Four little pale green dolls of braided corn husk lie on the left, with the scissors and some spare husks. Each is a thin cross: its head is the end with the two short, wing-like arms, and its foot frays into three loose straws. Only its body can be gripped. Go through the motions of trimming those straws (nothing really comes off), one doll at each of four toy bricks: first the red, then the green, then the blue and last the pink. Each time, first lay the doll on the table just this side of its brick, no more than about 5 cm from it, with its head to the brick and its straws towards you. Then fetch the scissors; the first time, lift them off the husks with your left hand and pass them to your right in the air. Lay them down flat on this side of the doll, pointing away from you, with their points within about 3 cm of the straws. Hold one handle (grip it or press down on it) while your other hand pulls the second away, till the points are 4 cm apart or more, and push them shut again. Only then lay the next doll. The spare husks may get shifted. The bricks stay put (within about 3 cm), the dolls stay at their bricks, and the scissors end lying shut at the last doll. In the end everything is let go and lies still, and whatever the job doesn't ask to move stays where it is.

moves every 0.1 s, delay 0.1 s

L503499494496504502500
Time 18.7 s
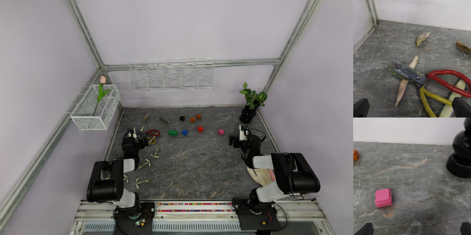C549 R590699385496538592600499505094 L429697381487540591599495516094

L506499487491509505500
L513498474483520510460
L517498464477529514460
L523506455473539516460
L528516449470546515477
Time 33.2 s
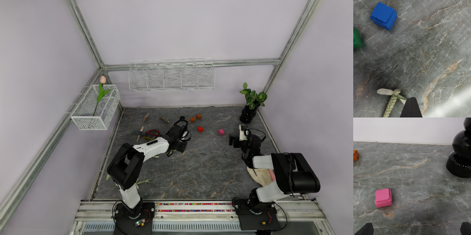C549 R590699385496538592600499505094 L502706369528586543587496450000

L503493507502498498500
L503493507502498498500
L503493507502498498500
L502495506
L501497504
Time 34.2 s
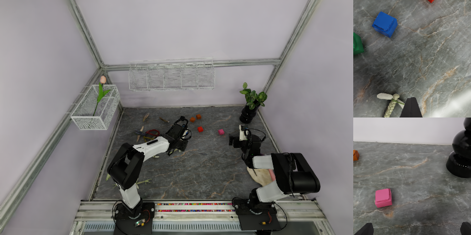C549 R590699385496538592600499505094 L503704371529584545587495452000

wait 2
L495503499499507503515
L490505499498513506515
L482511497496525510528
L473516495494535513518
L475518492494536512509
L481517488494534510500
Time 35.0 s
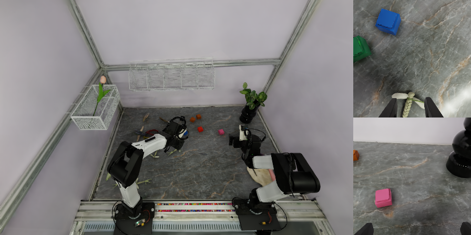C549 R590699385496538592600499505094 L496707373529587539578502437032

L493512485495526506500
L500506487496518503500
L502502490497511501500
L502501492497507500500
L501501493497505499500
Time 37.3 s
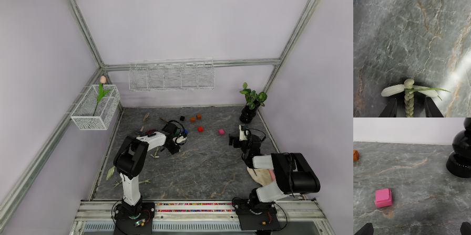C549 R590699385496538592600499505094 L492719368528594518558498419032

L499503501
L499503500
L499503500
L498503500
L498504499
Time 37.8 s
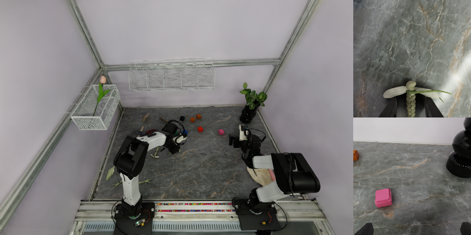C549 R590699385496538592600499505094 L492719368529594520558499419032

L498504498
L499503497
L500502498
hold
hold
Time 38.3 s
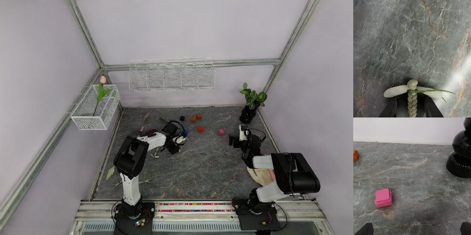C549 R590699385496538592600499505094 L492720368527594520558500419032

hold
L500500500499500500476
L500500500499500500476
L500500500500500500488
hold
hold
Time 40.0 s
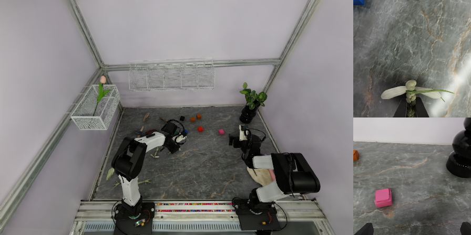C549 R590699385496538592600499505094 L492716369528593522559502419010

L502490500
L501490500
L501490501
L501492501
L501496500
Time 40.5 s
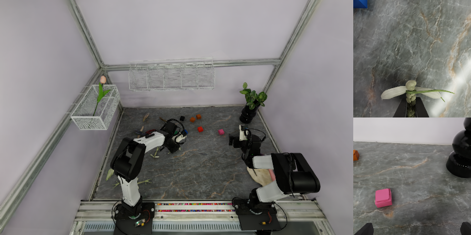C549 R590699385496538592600499505094 L492714369529593523559502419010

hold
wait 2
L509493505499495499500
L517485510499489499500
L538475523499474498500
L553473533499461497500
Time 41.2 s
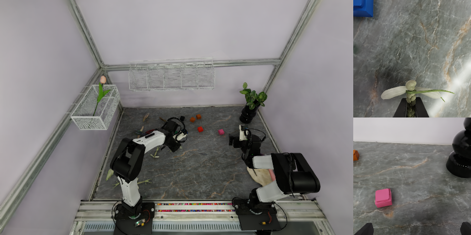C549 R590699385496538592600499505094 L495710370530592526562502422010

L563486540497449496500
L562502541496440495500
L557519542497436493500
L553529542499435491500
L537538534499444493500
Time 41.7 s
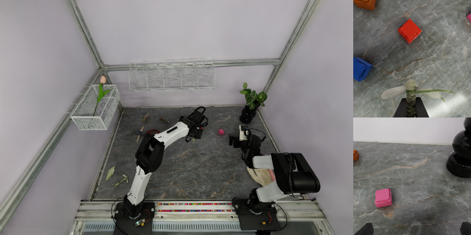C549 R590699385496538592600499505094 L528701386522588541593493465010

L524544528500453495500
L503542515498467500500
L492537507498478503500
L485529503498487505500
L488523504499492505500
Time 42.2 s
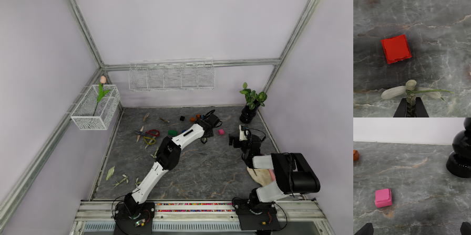C549 R590699385496538592600499505094 L541711393511588547599485505010

L490523504500494505500
L491525504500495506500
L491523504500496506500
L491522504500496506500
L492520504500496505500
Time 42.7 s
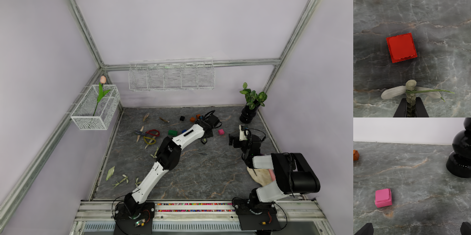C549 R590699385496538592600499505094 L540713393509588547599486509010

L492518504500496505500
L493517504501497505500
L493516503500497504500
L495510502500498503500
L497504501
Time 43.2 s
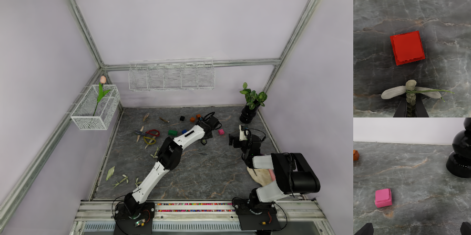C549 R590699385496538592600499505094 L539717394505588547599489511010

L498500501
L500498501
L500498501
L500498501
L500498501
L501498501
L501498501
L501498501
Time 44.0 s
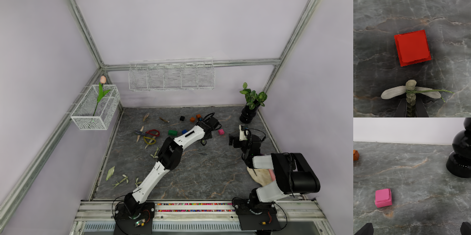C549 R590699385496538592600499505094 L538718394503588547599491512010

hold
hold
hold
L500500499500500500522
L500500499500500500522
L500500499500500500513
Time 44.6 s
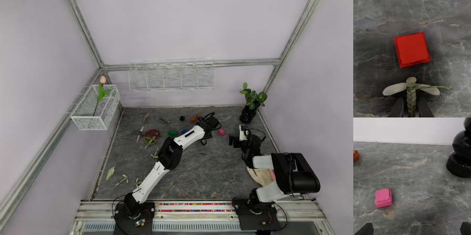C549 R590699385496538592600499505094 L538718394503588547599490512025

hold
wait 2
L501481501502500498500
L502461502504500496500
L503454502505500495500
L503446503507500494500
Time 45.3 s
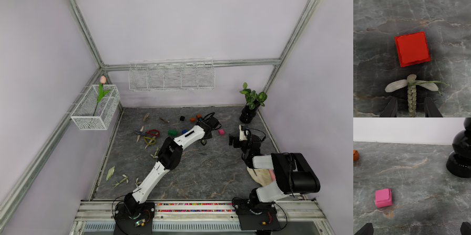C549 R590699385496538592600499505094 L538717394503588547599490512031

L493447504505497493500
L481454504503493494500
L455461503498486493509
L434467502494480493509
L419470503492474491516
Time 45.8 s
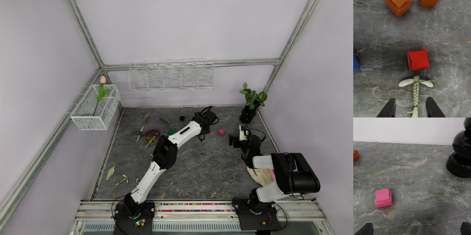C549 R590699385496538592600499505094 L530704395504587549597485520037

L416468504492472489511
L417476500492471489506
L419484497491471489500
L419492494490471490500
L419496494490472490500
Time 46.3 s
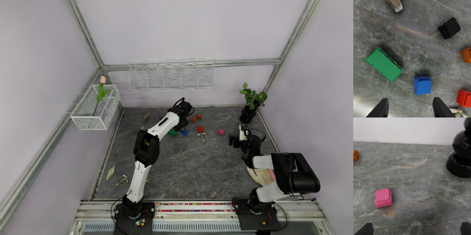C549 R590699385496538592600499505094 L494697400494592540580480557051

L419499494491471491500
L420500494491471491500
L422504495492472491500
L423509495492472491500
L431518494492475492500
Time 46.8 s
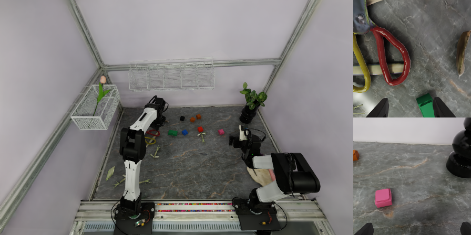C549 R590699385496538592600499505094 L457699402489596526548482586051

L440527494492478493500
L464532494492485495500
L482534494492491496500
L497524495495496496500
L505514496497499497500
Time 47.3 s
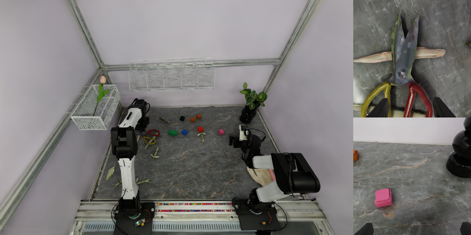C549 R590699385496538592600499505094 L435706402487598517523486596051

L506508497498500497500
L507506497
L506506497
L506506497
L505506497
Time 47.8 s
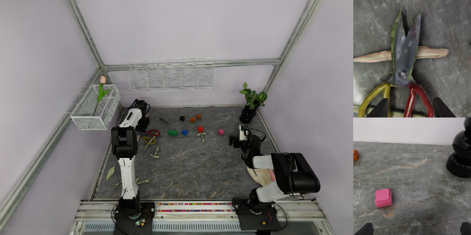C549 R590699385496538592600499505094 L435707402489598516522486597051

L503506497
L502505497
L501504497
L501502498
hold
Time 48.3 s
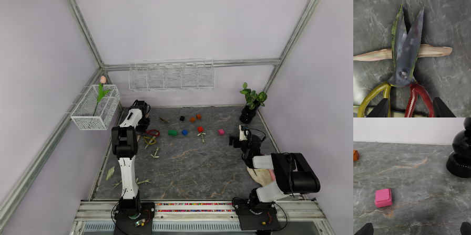C549 R590699385496538592600499505094 L436709402490598515522487597051

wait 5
L492501502
L484503504499500501500
L477507506
L470508509499500501500
L474509507499501501500
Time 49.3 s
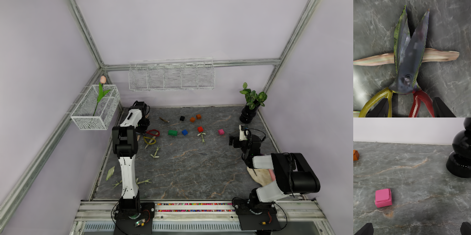C549 R590699385496538592600499505094 L433712401490599512521490597051

L483510506499502501500
L493510504498503500500
L497509504
L498506505500502500500
L498504504500502500500
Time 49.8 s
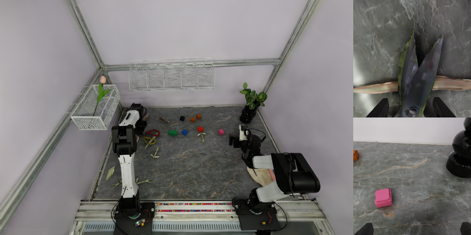C549 R590699385496538592600499505094 L428718402490599507520495598051

L498503505
L498502505
L498499506
L498498506
L498498506
L498498506
L498498506
L498498506
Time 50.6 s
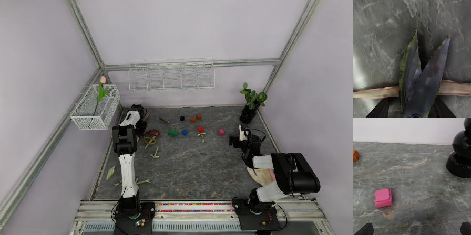C549 R590699385496538592600499505094 L428720401490599506521497598051

L498498505
L498498504
L499499502
hold
hold
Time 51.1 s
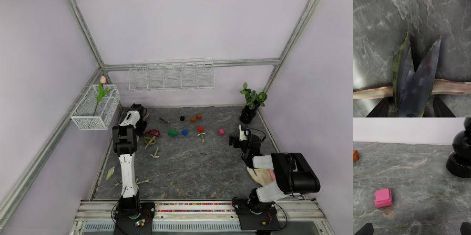C549 R590699385496538592600499505094 L428720403490599508522495597051

hold
hold
L499499499499500500460
L499499499499500500460
L500499500500500500466
L501500499499500500471
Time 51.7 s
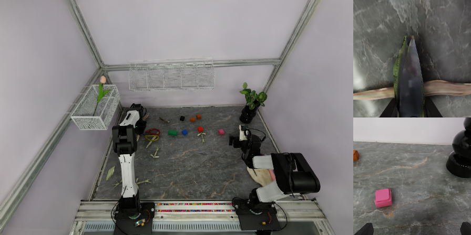C549 R590699385496538592600499505094 L428720403490599508522495597031

L501500498499500500471
L501500499499500500471
hold
hold
hold
hold
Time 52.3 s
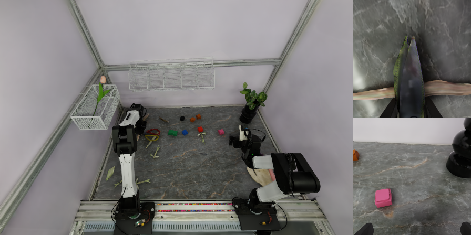C549 R590699385496538592600499505094 L428720403490599508522495597030

L500485501503500501490
L500471503506500501490
L500465503507499501490
L500459504508500501490
L508455500508503501490
L516453497508507502490
L533447488507514503490
L550444478505522503490
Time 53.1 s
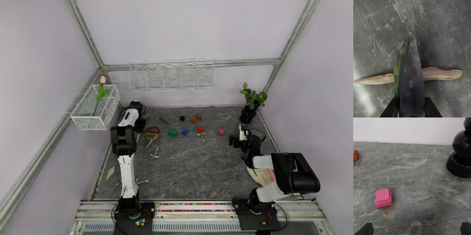C549 R590699385496538592600499505094 L429712402490599511524492597030

R490497493499499501500 L564448470504529504490
R481494485497498502500 L570452466504532505490
R460489468493495505460 L570464463504534506490
R447488454490495507460 L570474463504534506490
R439496443485496508460 L569483463504535507490
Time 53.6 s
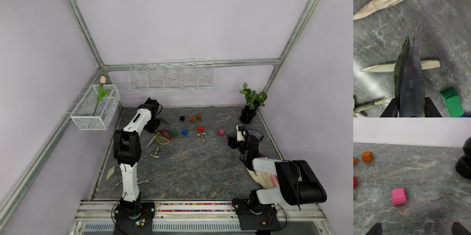C549 R580694380489537592599501512065 L457697390492598517559491580030

R440509438479498507475 L570486466506535506490
R444521436474502504484 L570489468507535506490
R448521438474505502500 L571489470508535505490
R449512441477508502500 L571490471509535505490
R452507444479511501500 L571492471509534504490
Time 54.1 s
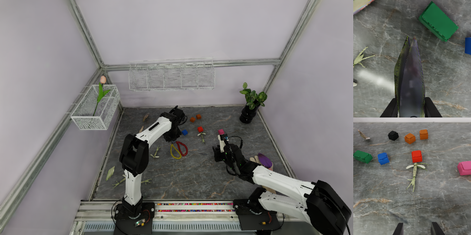C549 R547692356470553579595515526030 L489697374494598521590496543030

R460511451481513500500 L562498475509531504490
R467514457484514499500 L554505479508527503490
R486517472489513498500 L534510489506518503490
R497517484493512497500 L518515497503511504490
R507510496497510498500 L504512503503505503490
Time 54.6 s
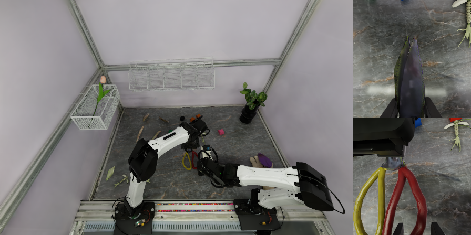C549 R525696337471569566596521520030 L513698361501596527600497506030

R507503501499508498500 L500506504503503502490
R504497502501505499500 L500500504503502500490
R503496502501503499500 L500499503503501500490
R503497502501502498500 L499499503503501500490
R503497501501502498500 L500499502503501500490
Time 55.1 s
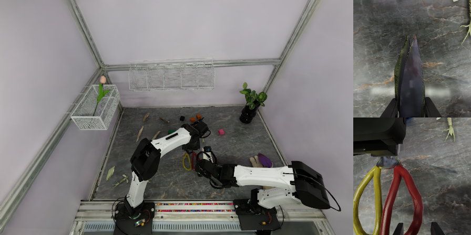C549 R527698336475571566597522513030 L514701362500596527600499504030

R502497501 L499498502
R502499501 L500497502
L500496502
L500495501
L500496500
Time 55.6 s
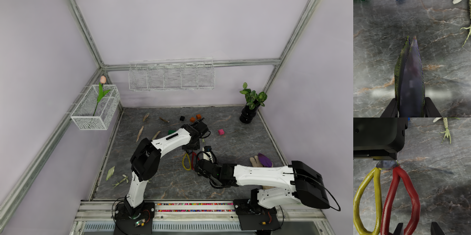C549 R527697336477571567597520512030 L514702362499596529600500503030

L500496499
L500496499
R498504502501500499500 L500496499
R497507505 L500496500
R494513511502501499500 L500497500
R492516516
R493514515
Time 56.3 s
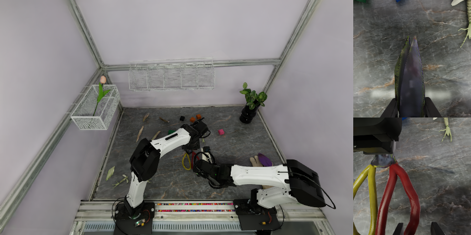C549 R526701337479571567598518511030 L514701362500596530600499503030

R497507512
R499503506
R501503503
R502504501
R504505501
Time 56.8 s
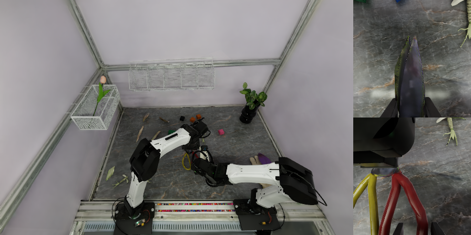C549 R524702341479570569598519511030 L514701362500595530600499503030

R504505501
R504505500
R502503499
hold
hold
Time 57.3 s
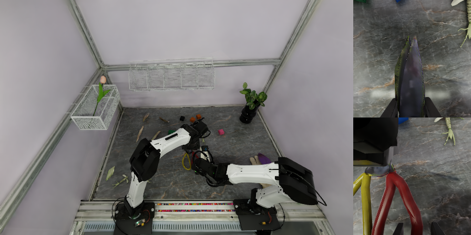C549 R525703341479570569598518511030 L514701362500595530600499503030

hold
hold
hold
hold
hold
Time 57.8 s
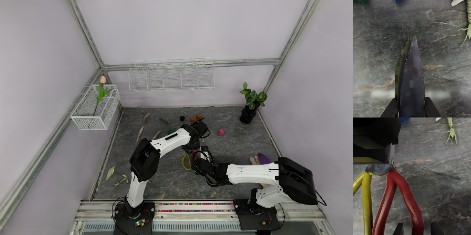C549 R525703341479570568598518512030 L514701362500595530600499503030

R500499500500500500470
R500499500500500500470
R502500500500500499483
R501500499500500499484
R501500499500500499484
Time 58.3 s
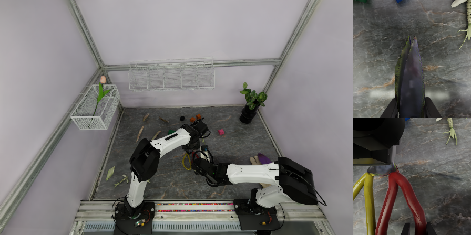C549 R525703341478570568598519511017 L514701363500595530600499504030

L499500499499502501518
L499500499499502501518
L500500499499502501516
R499498501
R497497502 L503499502
R497496502 L503499502
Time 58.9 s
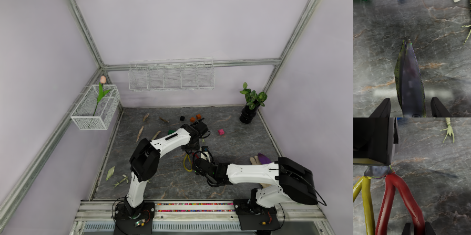C549 R526704340480571567598516511016 L513701362499596529600501501046

R496496502 L502491508
R497497502 L501484513
R497497502 L500479517
R497497502 L496482518
R510498500500500505490 L497503500492499501500
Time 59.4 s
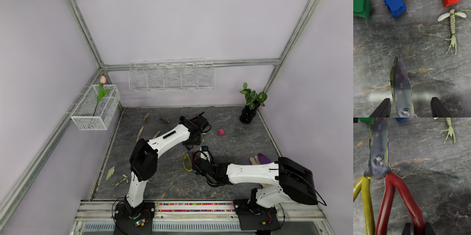C549 R526704341480571568598517511015 L515691367503594533600496502046

R521499499498500508490 L501520483486499500500
R544505495495500512490 L510536457476499496485
R557510494492499514490 L519544441468497491485
R556522491492498507490 L524550426461496489492
R546530489491495500490 L530550418457495487500
